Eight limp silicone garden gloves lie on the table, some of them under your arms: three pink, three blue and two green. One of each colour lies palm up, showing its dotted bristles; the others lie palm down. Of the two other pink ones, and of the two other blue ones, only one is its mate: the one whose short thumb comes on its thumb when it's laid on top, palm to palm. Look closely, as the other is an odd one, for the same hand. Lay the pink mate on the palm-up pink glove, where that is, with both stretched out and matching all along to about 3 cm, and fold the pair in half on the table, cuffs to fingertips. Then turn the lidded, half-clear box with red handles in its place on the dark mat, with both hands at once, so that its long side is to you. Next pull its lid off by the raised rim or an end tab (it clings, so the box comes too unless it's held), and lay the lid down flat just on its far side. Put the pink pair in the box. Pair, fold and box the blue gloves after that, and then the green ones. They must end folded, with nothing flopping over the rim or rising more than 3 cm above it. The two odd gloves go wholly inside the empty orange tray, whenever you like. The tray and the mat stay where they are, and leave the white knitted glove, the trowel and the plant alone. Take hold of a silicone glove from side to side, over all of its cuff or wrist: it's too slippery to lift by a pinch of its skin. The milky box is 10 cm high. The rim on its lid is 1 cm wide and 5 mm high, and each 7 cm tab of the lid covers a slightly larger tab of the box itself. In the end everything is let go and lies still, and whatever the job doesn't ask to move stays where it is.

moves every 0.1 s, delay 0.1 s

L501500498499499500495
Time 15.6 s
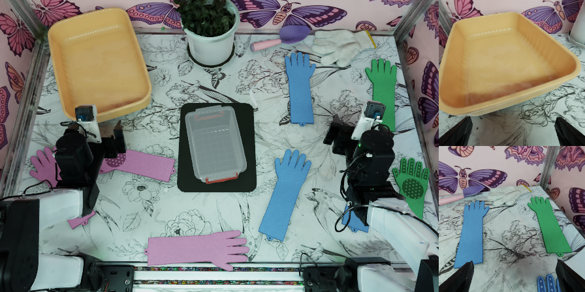C568 R584684341520538590598497479092 L423697345498540591600502502092

L502500495497499500495
L504500490494497499500
L505498485492495499500
L506499480489492499500
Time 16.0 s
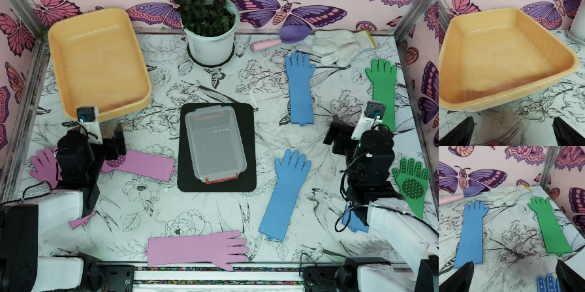C568 R584684341520538590598497479092 L425697343498544590600501502088

L506502475486490499500
L505505473483489499500
L503505472482487499500
L499505470481486498500
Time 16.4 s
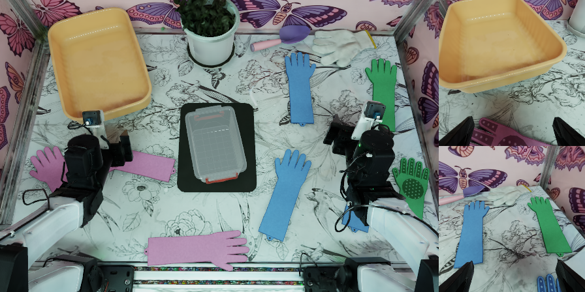C568 R584684341520538590598497479092 L429696336494555584600500507088

L496507467479486498500
L490507463478485498500
L486506461477485497500
L482505458477485497500
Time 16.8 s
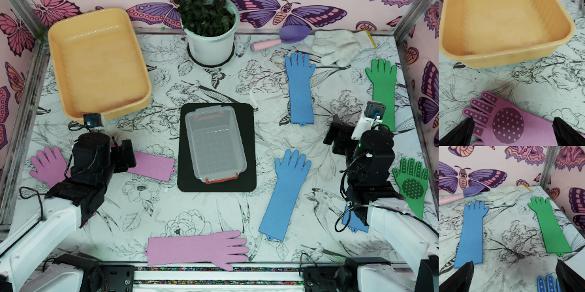C568 R584684341520538590598497479092 L429697327488569571598499518088

L480505455476485496500
L478505453475485495500
L477504452475484494500
L480503451475485492500
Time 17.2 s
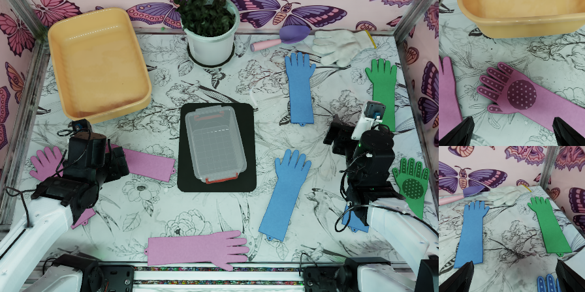C568 R584684341520538590598497479092 L424697317483583553595499532088

L483502450475487491500
L484502449475487490500
L485501449475488489500
L488500452477489488500
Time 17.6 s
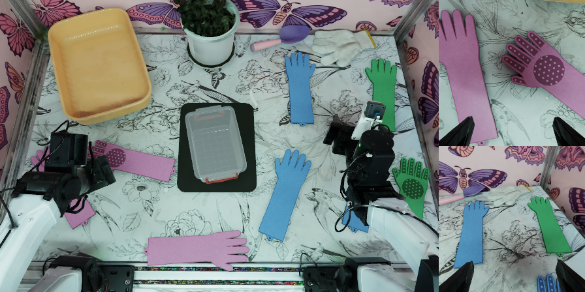C568 R584684341520538590598497479092 L417698304485594531589500545088

L491499456480491489500
L495499462482494490500
L499499472487497493500
L500498477489498494500
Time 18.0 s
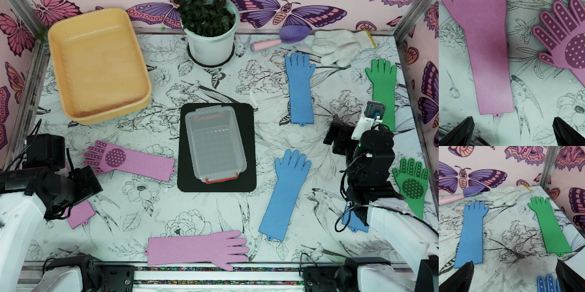C568 R584684341520538590598497479092 L414698296491598516584499554088

L499497480490498494500
L497496482491498495500
L498496482491498495500
L499496483492499496500
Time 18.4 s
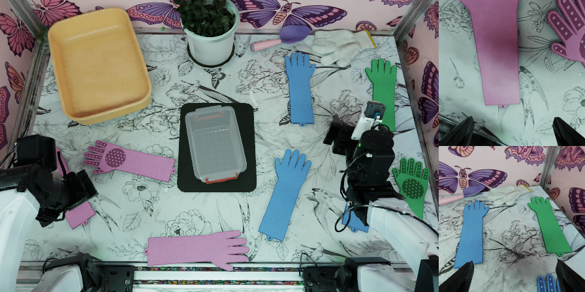C568 R584684341520538590598497479092 L412698291495599509582499558088

L500496486494499497500
L499496487494499497500
L499496486493499496500
L499496487493499496500
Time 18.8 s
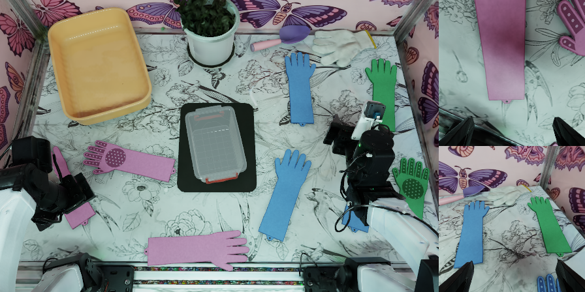C568 R584684341520538590598497479092 L412698289498600505581499559088

L500496489495500497500
L502496491496500498500
L502496492497500498500
L502495492497500498500
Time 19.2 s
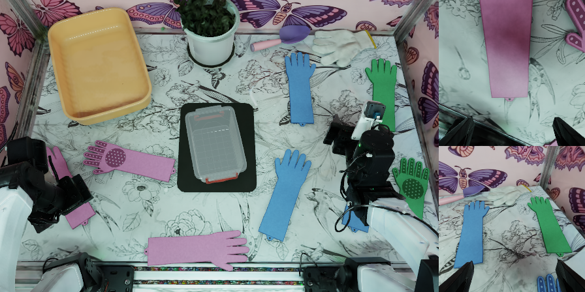C568 R584684341520538590598497479092 L411699288499600503580499560088

L501495493497500499500
L501496494
L501497496
L500499497
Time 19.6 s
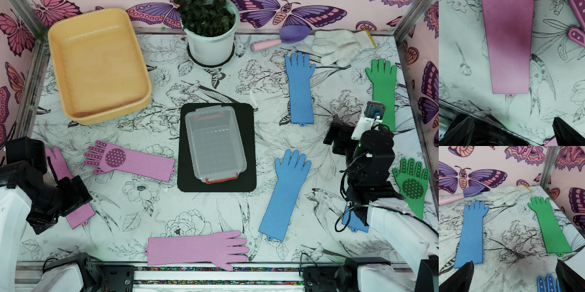C568 R584684341520538590598497479092 L412698287500600501580499560088

hold
hold
hold
hold
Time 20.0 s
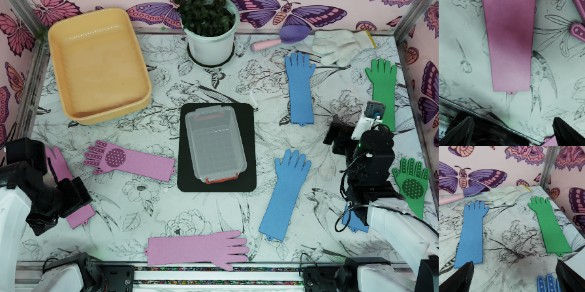C568 R584684341520538590598497479092 L412698286500600501580499560088

L499508501
L498517501
L498529500
L498537498499500499500
L498536499
L498530503
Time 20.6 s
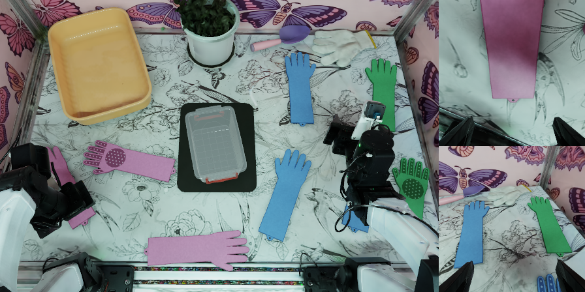C568 R584684341520538590598497479092 L411704285501600499580500560088

L499526504
L500523503
L501520502
L501517501
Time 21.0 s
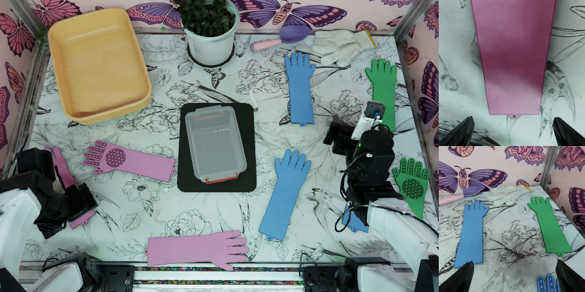C568 R584684341520538590598497479092 L411710286501600500580499560088

L501516500
L502517498
L502518497
L502516497
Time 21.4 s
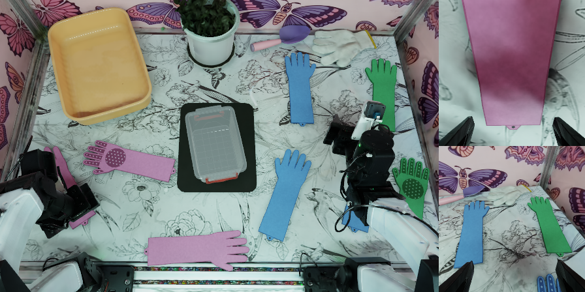C568 R584684341520538590598497479092 L411713287500600501580499560088

L502512497
L502509497
L502509496
L502508495
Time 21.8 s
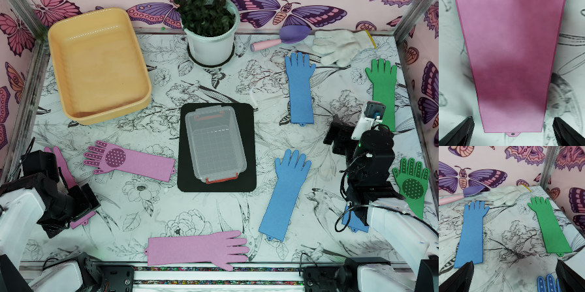C568 R584684341520538590598497479092 L410715287500600502580499560088

L503509495
L503507496
L503506496
L503506495
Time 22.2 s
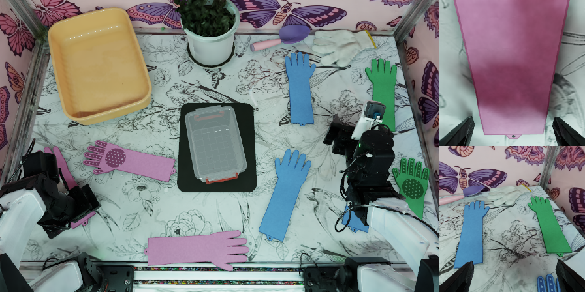C568 R584684341520538590598497479092 L411715287500600502580499560088

L503506495
L503506495
L503506495
L503506495
L503506495
L503506495
L503506495
L503504495
L503502495
L503502495498500499463
L502502497498500500463
L502502497498500500482
L503502497498500499486
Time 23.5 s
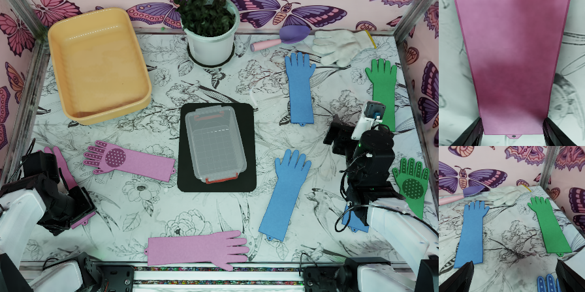C568 R584684341520538590598497479092 L410716287500600502580499560066

L502502497498500499486
L502502497498500499486
L502496498
L501491498
L499477500499500500490
L497464503
L495447508504500502490
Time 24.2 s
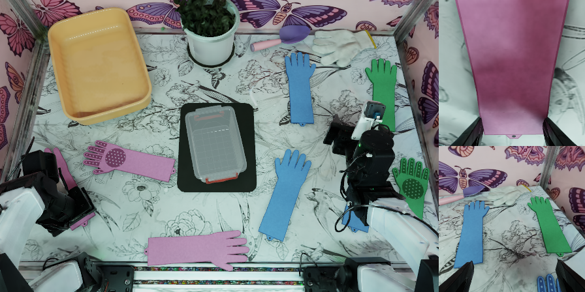C568 R584684341520538590598497479092 L411713286501600499580500560066

L494438509505500503490
L494432506506500504490
L494430502505500505490
L494430499505500506490
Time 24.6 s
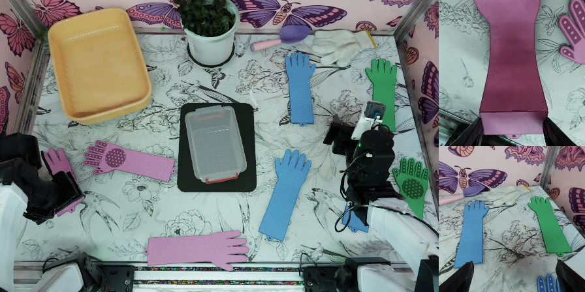C568 R584684341520538590598497479092 L408692292497600509580497559066

L494429499505500507490
L493431500506498508490
L493433502506497508490
L493445507506494508490
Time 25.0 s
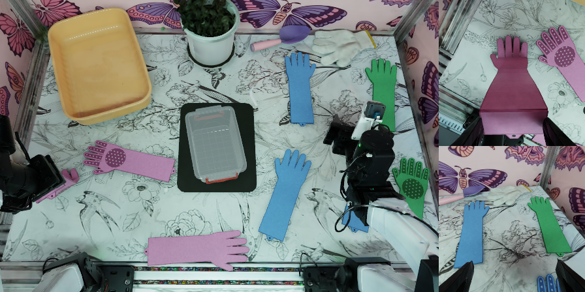C568 R584684341520538590598497479092 L406669295491598518580497560066

L493456513505490508490
L495472521504485508490
L494481528505480508490
L493487535507475509490
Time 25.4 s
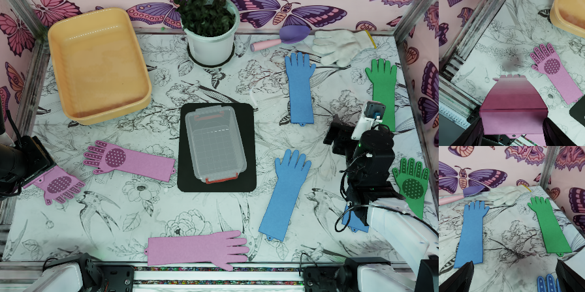C568 R584684341520538590598497479092 L406660301484597519575499566066

L491488539509472510490
L490488543511471512490
L489486545512470513490
L489486543512471513490
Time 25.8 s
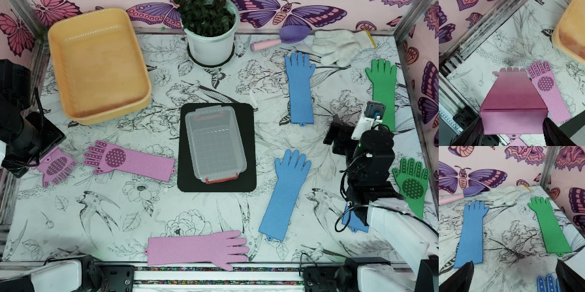C568 R584684341520538590598497479092 L407660311475596515561504579066

L488485538512474512490
L489486531510477511490
L489486519509483509490
L491486516507486508490
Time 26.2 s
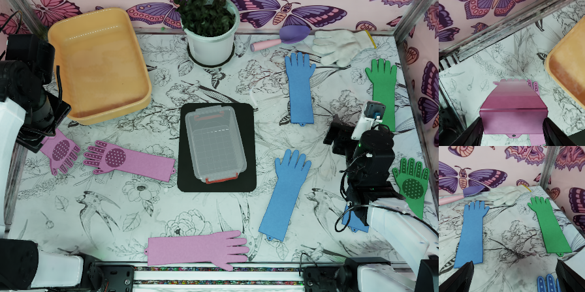C568 R584684341520538590598497479092 L406660324463592513540502592066

L492487512506489508490
L493487513505490508490
L493490511504491507490
L493490509503492507490
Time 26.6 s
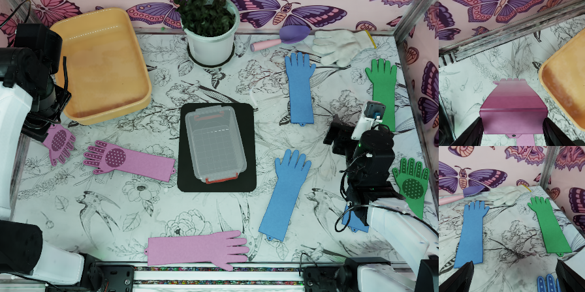C568 R584684341520538590598497479092 L405659328460591513532501595066

L493489506503494506490
L493489506503494506490
L493489506503494507490
L494490506503494507490
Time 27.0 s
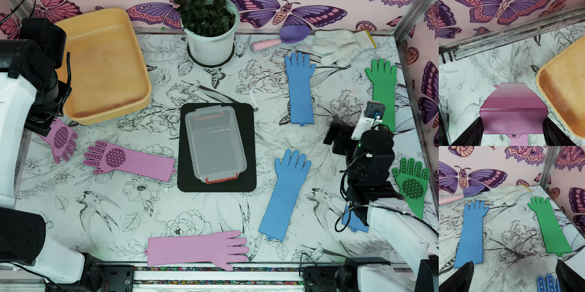C568 R584684341520538590598497479092 L405659330458590511526500597066

L494491504502496506490
L494490501502497505490
L494489500502498505490
L494489500502499505490
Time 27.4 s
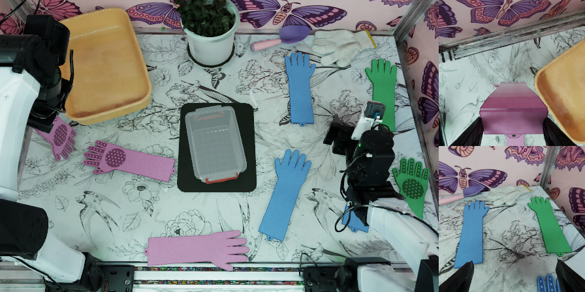C568 R584684341520538590598497479092 L405659331457590510523500597066

L494490500502499505490
L495492500502499505490
L496495500501500503490
L498497500
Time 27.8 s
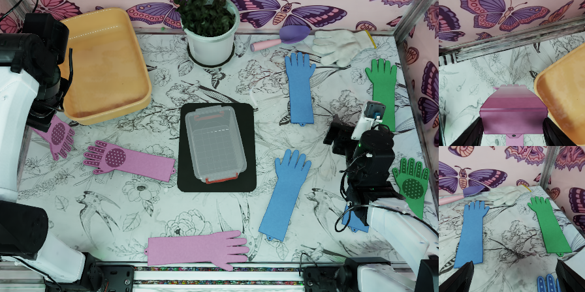C568 R584684341520538590598497479092 L404657331453588511523500597066

L499498500
hold
hold
hold
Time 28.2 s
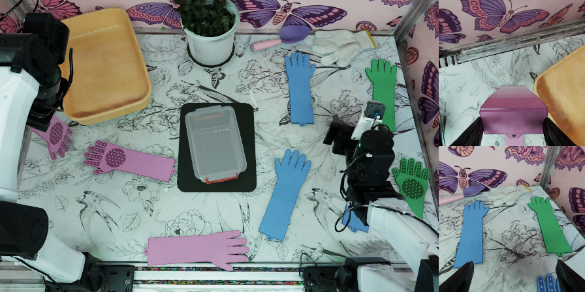C568 R584684341520538590598497479092 L403657331452587511522500597066

hold
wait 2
L505506500499500496490
L510512500499500492490
L519524499498500488490
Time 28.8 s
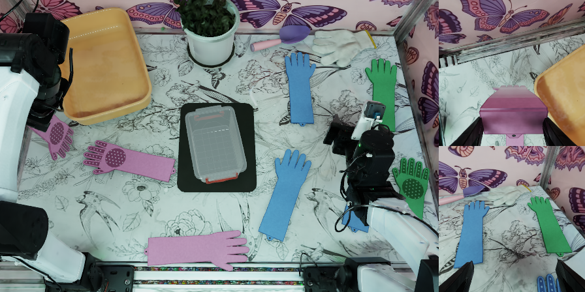C568 R584684341520538590598497479092 L404657331453587511523500597066

L528535498497500484490
L528535498497500485490
L533533498499500486490
L536533497500499486490
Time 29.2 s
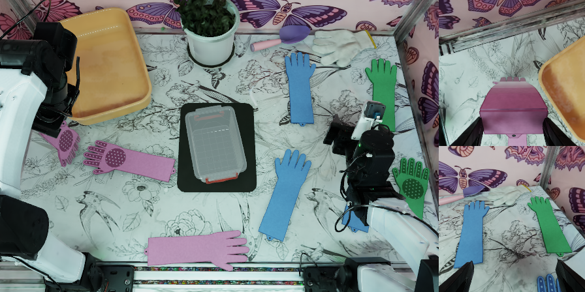C568 R584684341520538590598497479092 L408665330461592507524503597066

L537533496500499486490
L537533496501498486490
L537533495501497487490
L536531495501497487490
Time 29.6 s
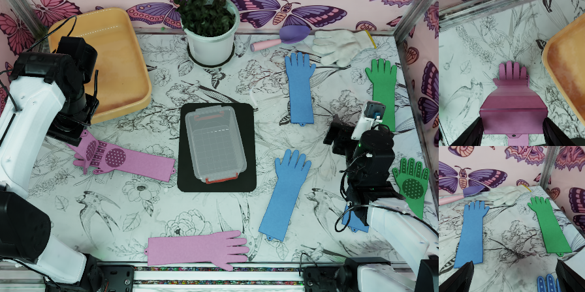C568 R584684341520538590598497479092 L418675328470595504525504597066

L537532495501497487490
L538534495501497487490
L537532494500497487490
L538532494500497488490
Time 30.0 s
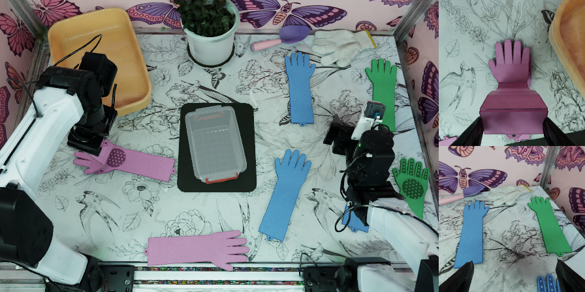C568 R584684341520538590598497479092 L427685326478597503526503597066

L539532495500496488490
L537532494500497489490
L538534493499497489490
L538537492498496489490
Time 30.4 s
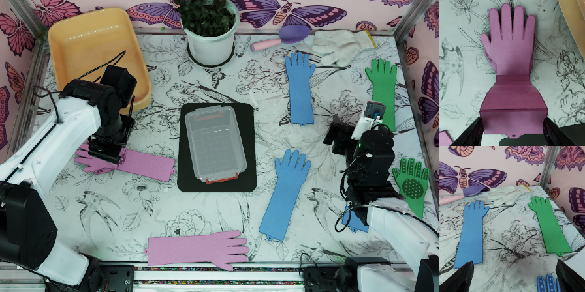C568 R584684341520538590598497479092 L438693324485599503526501597066

L537537492498496489490
L538539492497496490490
L536538492497497490490
L534536492496497491490
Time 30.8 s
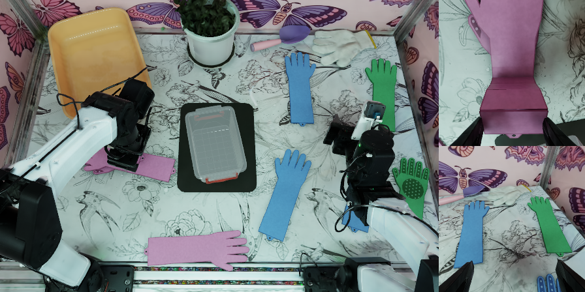C568 R584684341520538590598497479092 L448702322492600503526499597066

L526530493497497492490
L523525494497497493490
L520521493497497494490
L520520491496497495490
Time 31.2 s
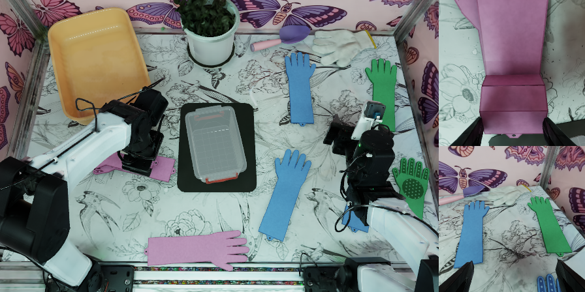C568 R584684341520538590598497479092 L454707322496600504525498597066

L518520490496497496490
L515519489495498496490
L512517489495498496490
L511516488495498496490
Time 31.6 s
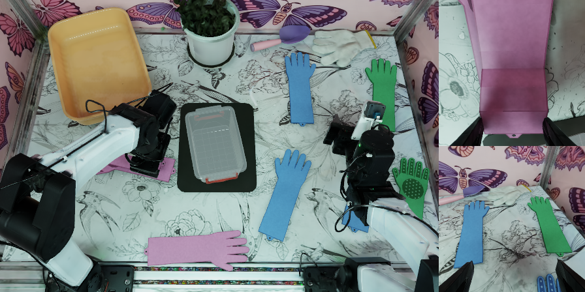C568 R584684341520538590598497479092 L457709322497600504525496597066

L512515487495498497490
L513516487494498497490
L511515487494498497490
L508514489494498498490
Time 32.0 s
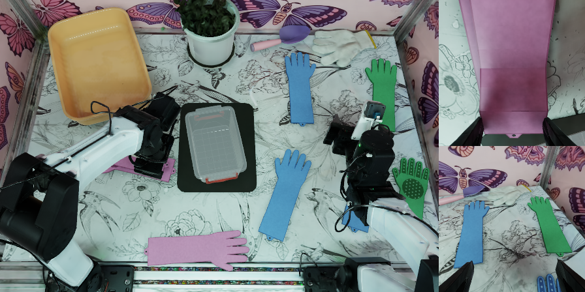C568 R584684341520538590598497479092 L460710321498600504525496597066

L506512490494498498490
L505511489494498498490
L505511490495498497490
L505510490495498497490
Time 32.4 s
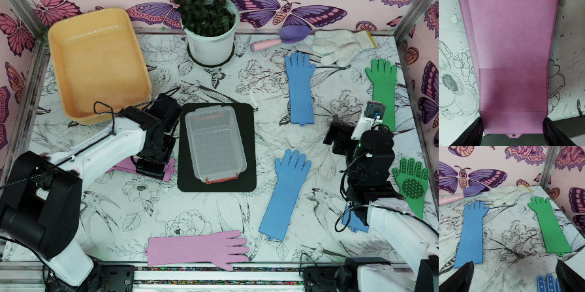C568 R584684341520538590598497479092 L460711321498600504524497597066

L504509491495499498490
L502507492496499499490
L500504494
L499502496
